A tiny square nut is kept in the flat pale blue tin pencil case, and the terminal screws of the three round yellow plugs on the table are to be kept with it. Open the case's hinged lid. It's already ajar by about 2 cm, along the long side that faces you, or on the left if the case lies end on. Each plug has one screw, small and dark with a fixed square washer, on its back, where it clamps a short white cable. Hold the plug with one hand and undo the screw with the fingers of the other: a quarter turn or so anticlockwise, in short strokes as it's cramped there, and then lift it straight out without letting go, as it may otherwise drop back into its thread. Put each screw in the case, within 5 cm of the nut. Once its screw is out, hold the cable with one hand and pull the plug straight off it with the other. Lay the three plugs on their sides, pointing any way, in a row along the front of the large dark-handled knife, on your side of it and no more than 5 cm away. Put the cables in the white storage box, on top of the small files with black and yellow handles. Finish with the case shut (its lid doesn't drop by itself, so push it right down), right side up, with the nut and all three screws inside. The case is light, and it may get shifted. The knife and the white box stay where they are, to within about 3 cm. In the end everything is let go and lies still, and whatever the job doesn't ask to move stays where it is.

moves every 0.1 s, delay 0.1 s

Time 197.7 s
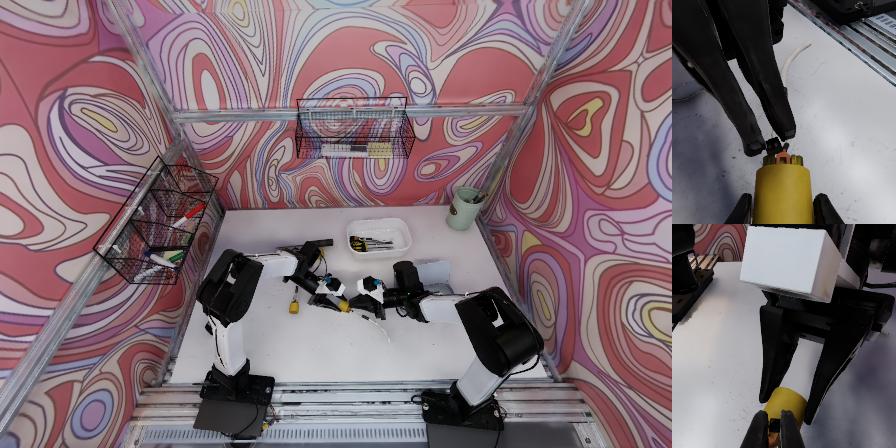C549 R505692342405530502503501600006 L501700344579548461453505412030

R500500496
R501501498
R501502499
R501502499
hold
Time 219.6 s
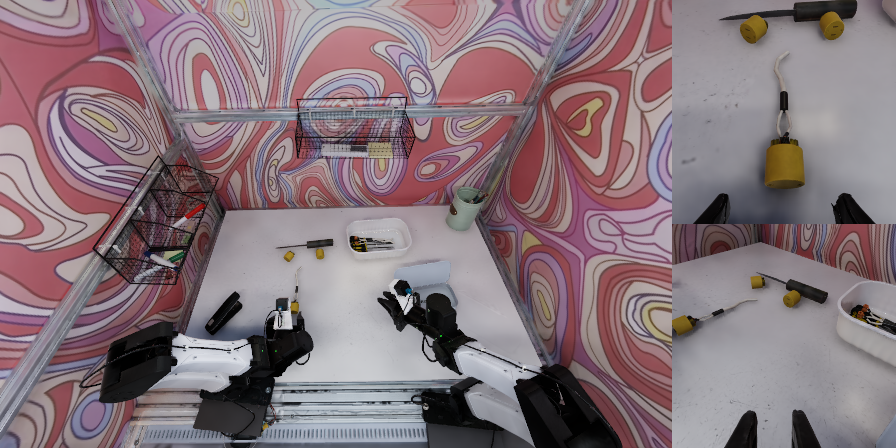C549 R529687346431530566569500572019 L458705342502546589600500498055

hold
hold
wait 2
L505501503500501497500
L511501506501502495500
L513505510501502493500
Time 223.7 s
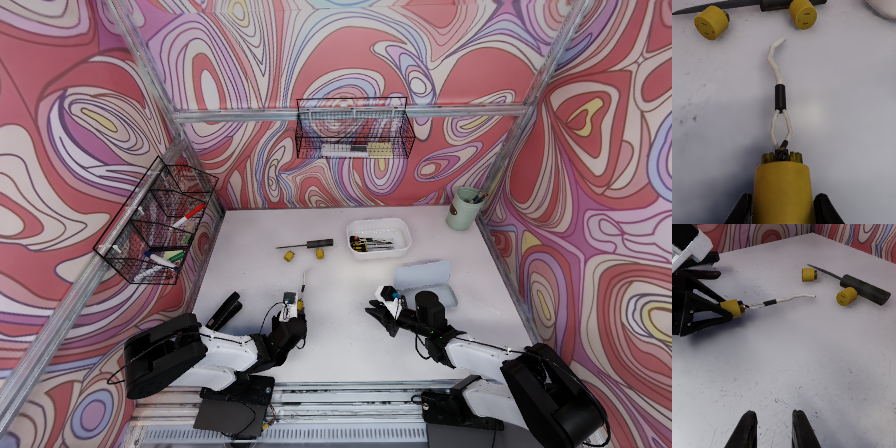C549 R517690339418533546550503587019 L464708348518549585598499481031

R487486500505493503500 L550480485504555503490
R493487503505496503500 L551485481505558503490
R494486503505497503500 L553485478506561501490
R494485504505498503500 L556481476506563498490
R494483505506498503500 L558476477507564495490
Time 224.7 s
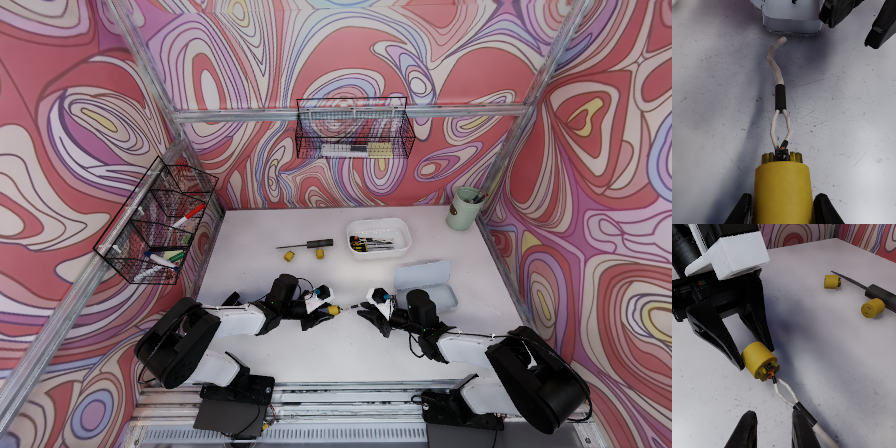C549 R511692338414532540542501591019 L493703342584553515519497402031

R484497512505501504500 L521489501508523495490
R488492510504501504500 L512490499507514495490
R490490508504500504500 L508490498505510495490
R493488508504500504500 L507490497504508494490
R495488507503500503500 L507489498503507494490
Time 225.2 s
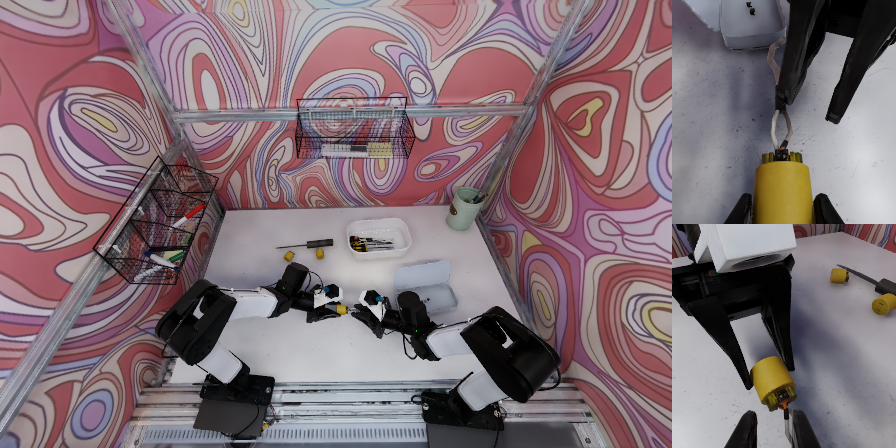C549 R508696339414533539542501591019 L498703343585553501500501400031

R495488507503500503500 L508488499503506494490
R496488507503500503500 L508487500503506493490
R496489506503500503500 L507489500503505494490
R496489506502500503500 L505492500502504496490
R497490505502500503500 L503495501502502497490
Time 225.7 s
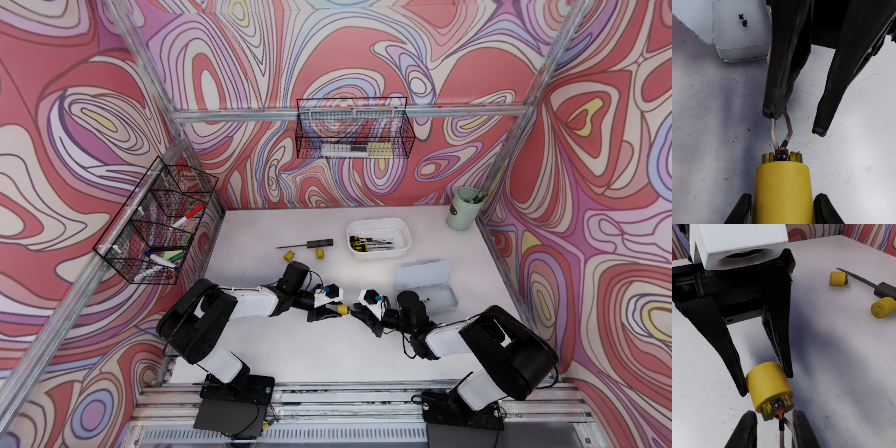C549 R507695340414532539542500591019 L499701342586550497495502400031

R498493503 L502496501
R499497501 L500499501
hold
hold
L499502500
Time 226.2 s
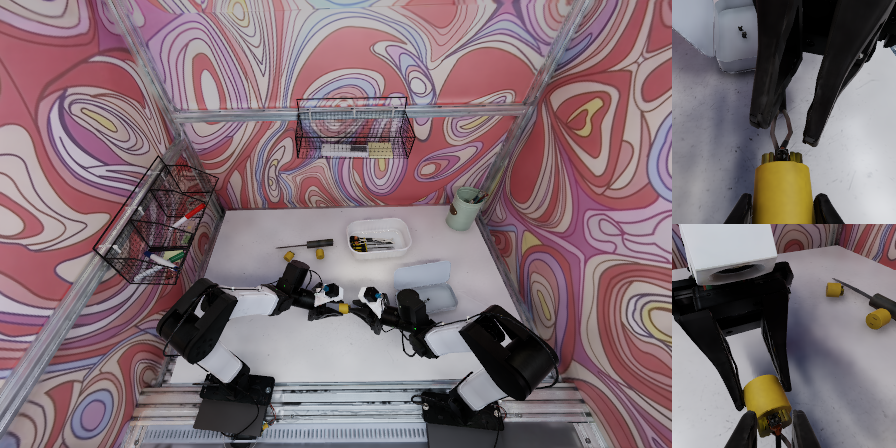C549 R506693341413529540542499591019 L500700343588548496493505400031

L499502499
L499502499
L499502499
L499502499
L499502499
L499502499
R498501502 L499502499
R496502504 L499502499
R497501504 L499502499
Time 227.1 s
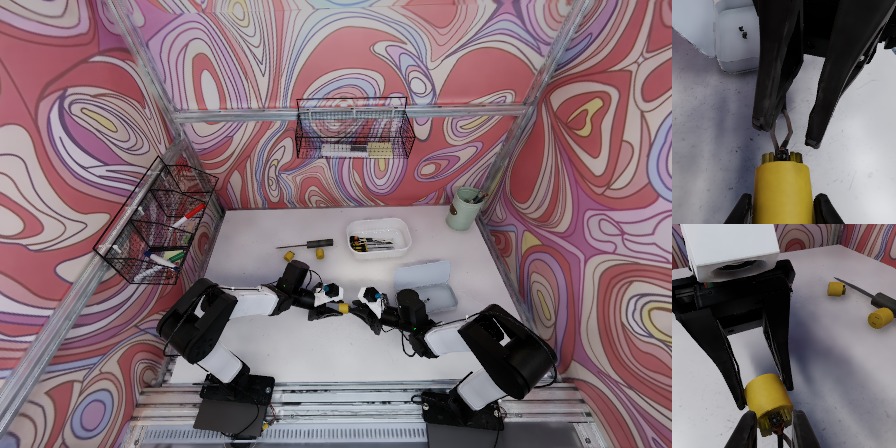C549 R506693341413529540541500591019 L500700343588548496493505400031

R498500502
R499498501
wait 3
R498499501
R497500501502501501500
R496503501
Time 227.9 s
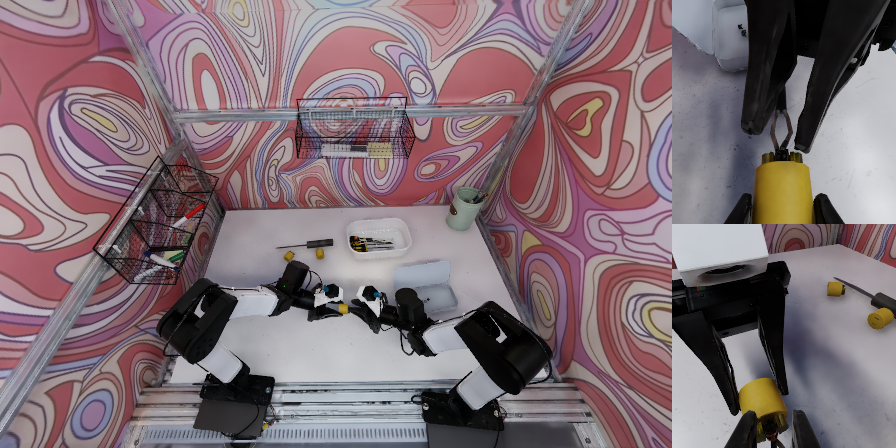C549 R505694342413529540541500591019 L500700342588548496494504400031

R497507501
R499506502500502499500
R500504502
R500502501
R500503502
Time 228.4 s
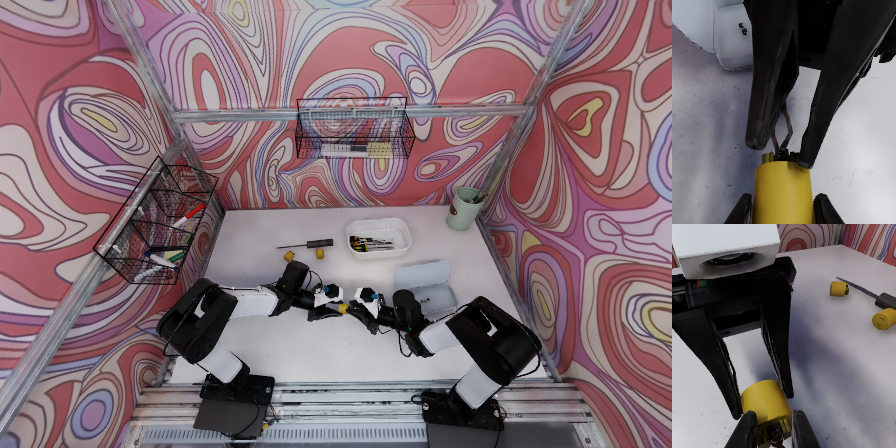C549 R504695342413528539541499591019 L499700342587548497494504400031

R500503502
R500503502
R501502501
R501502501
R501502501
R501502501
R501502501
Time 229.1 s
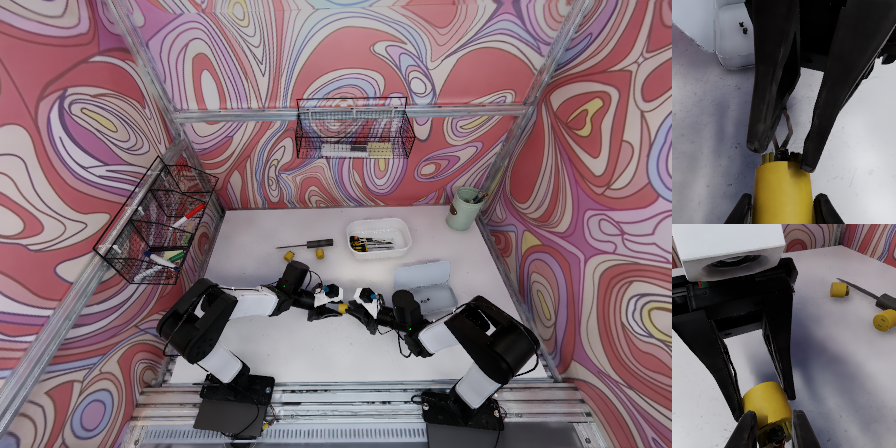C549 R503695342413528540541499591019 L499700343587549497494504400030

R501502501
R502502501
R501502501
R501502501
R502502501
R501502501
R502502501499500499500
R502503500
R502502499498500499500
R502501497497499498500
R504497496497499498500
R506494494498499499500
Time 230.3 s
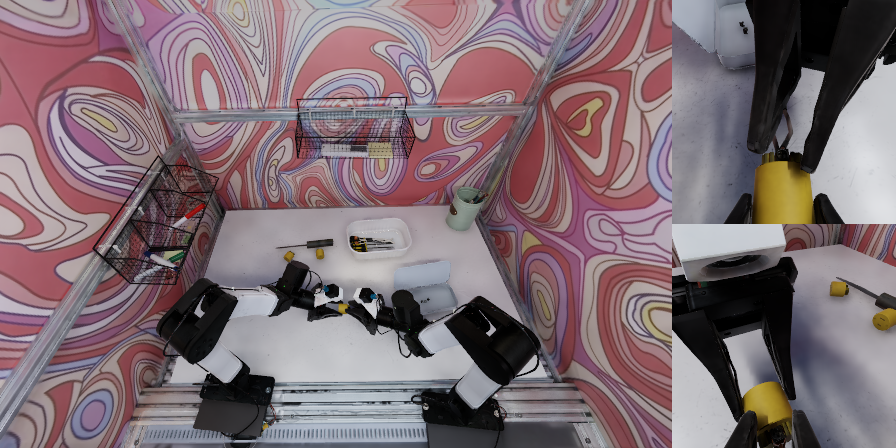C549 R503695342413529540541499591019 L499700343587549497494504400030

R507490494
R509488495501499501500
R507493497
R503499497501498501500 L500501502
R500505495 L500500502
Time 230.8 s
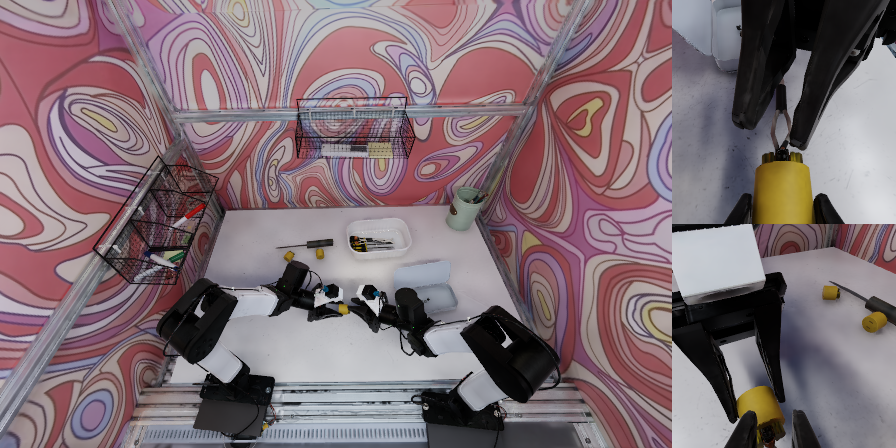C549 R505692342414529542544499590019 L500700342588548496493504400030

R499507495 L500500502
R499504495 L499500502
R499501495501497501500 L499500502
R500498495501497501500
R500498495501497501500
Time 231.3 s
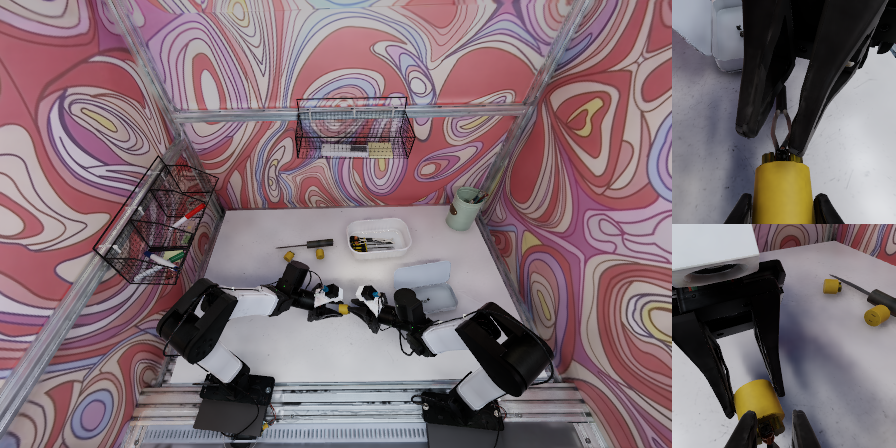C549 R505694342414530542544500590019 L500700342588548496493504400030

R500498494501497501500
R500498494501497501500
R500498494501497501500
R499497495501497501500
R499496497
R499496499
R500496500
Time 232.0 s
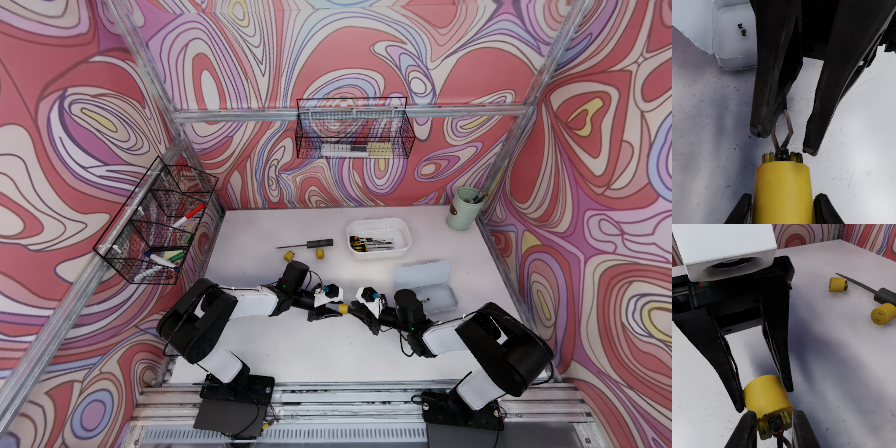C549 R505694341413530539542501591019 L499700342588548496494504400030

R500497501
hold
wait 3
R500501502501501500500
R499501503
R499505504
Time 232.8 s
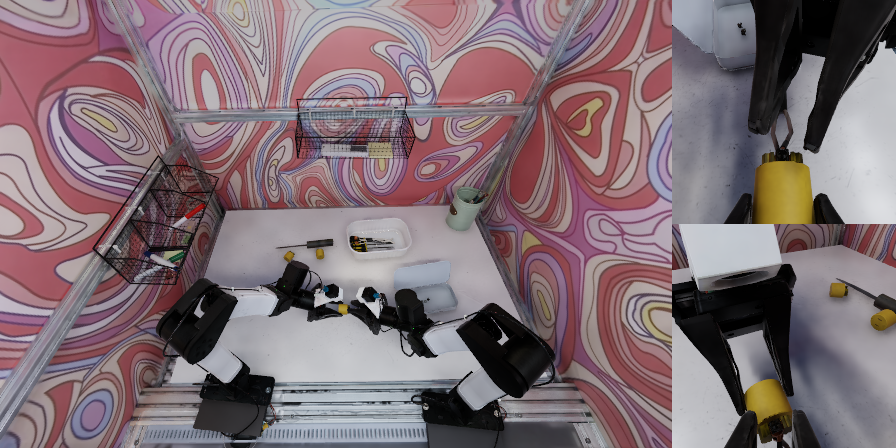C549 R505693341413529539541500591019 L499700342587548496494504400030

R498509504
R498511504
R498510503
R498506503
R497505503
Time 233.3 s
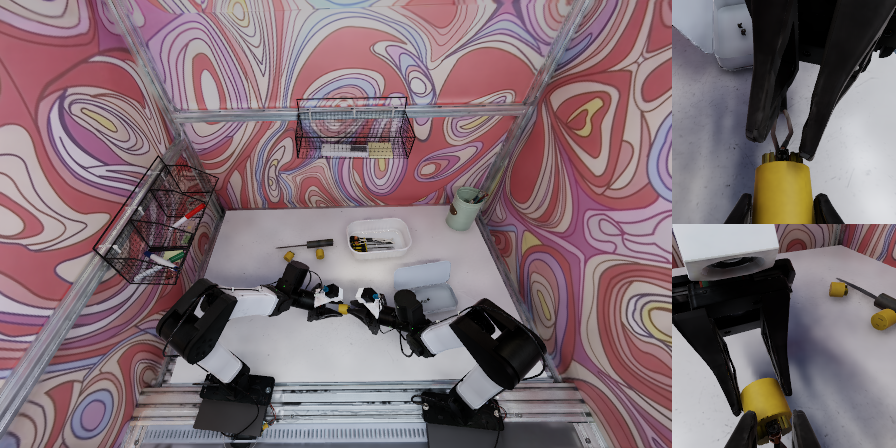C549 R504695342413528539541499591019 L499700342587548496494504400030

R498505502
R498505502
R498504502
R498505502
R499504502
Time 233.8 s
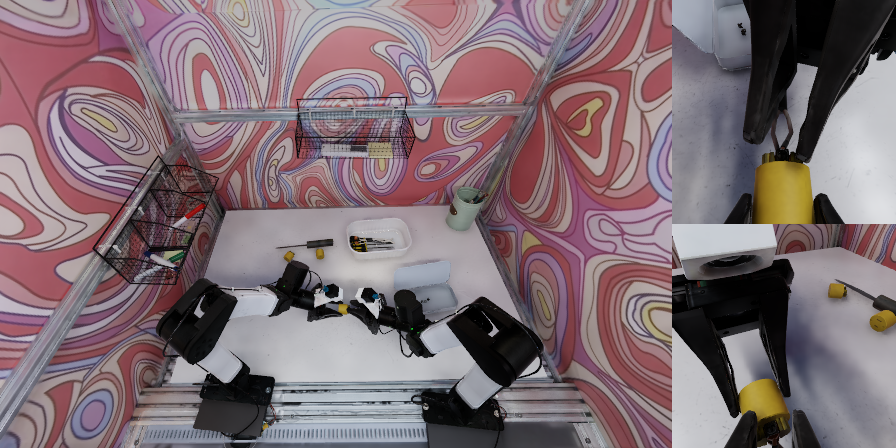C549 R504695342413528540541499591019 L499700342587548496494504400030

R499502502
R499499502
R498499501
R498499501
hold
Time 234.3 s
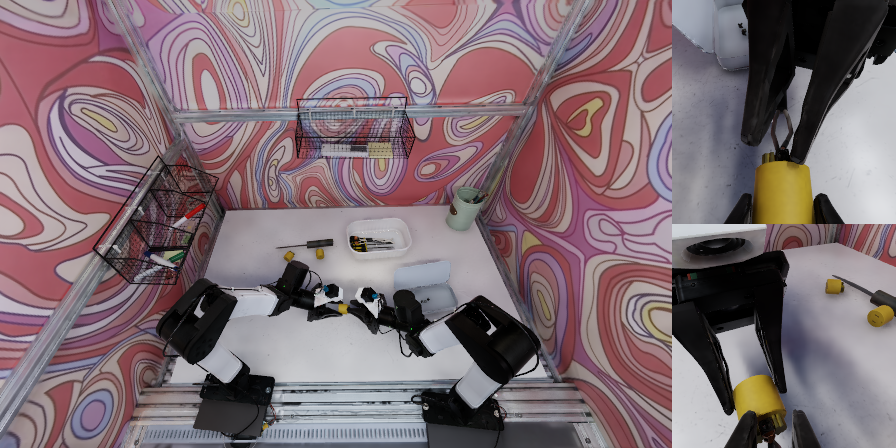C549 R505696343413529541542499591019 L499700342587548497494504400030

hold
hold
hold
R500500499499499500487
R500500499499499500487
R500500500499500500494 L501501498
